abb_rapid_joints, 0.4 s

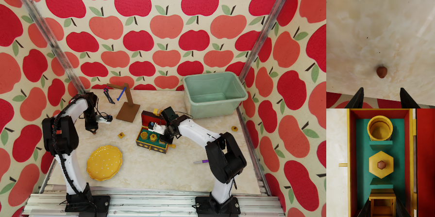R joints 33 104 73 -39 -15 -38, 314 -45 87, 13 40 -91, 96 -29 1, 33. L joints 6 123 97 -67 -12 77, 393 378 60, -7 20 -98, -95 -31 1, 51. Camera -87 -64 885, 61 2 -79, 1 -100 -1
T_ROB_R: MoveAbsJ [33.1,103.8,72.5,-38.8,-15.3,-38.2], vmax, fine, tool0;
T_ROB_R: g_MoveTo 33.3;
T_ROB_L: MoveAbsJ [5.9,122.8,97.4,-67.3,-11.8,77.3], vmax, fine, tool0;
T_ROB_L: g_MoveTo 51.3;

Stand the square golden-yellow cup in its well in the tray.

T_ROB_R: MoveAbsJ [33.2,107.7,73.5,-38.8,-15.7,-38.6], vmax, fine, tool0;
T_ROB_R: g_MoveTo 0.0;
T_ROB_L: g_MoveTo 51.9;
